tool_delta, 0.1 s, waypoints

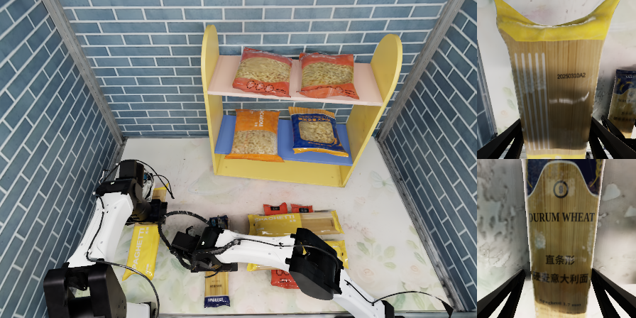R -76 867 304, 1 97 25, 100 -2 3, 90. L -275 755 397, -1 97 24, 100 0 2, 79. Camera 882, 0 77 64, 100 1 0

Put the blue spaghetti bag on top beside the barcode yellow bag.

R503503510499499501501 L499500500500501500490
